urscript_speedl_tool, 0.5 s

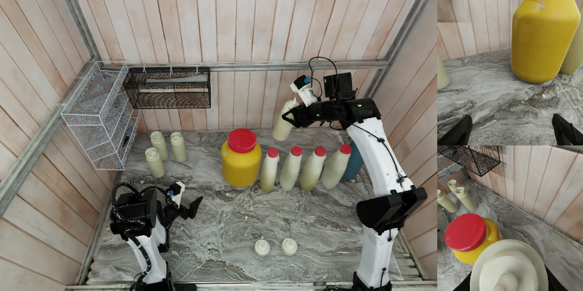R 231 555 625, -54 58 61, 78 7 63, 57. L -132 829 480, 59 13 79, 80 -4 -59, 90. Camera 911, -2 75 66, 100 3 0

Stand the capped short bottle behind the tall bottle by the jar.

speedl(in_tool([-0.140, 0.018, 0.231, 0.19, -0.16, -0.16]), a=5) # right
rq_move(210) # right
speedl(in_tool([-0.019, -0.177, -0.046, 0.48, 0.00, -0.04]), a=5) # left
rq_move(8) # left
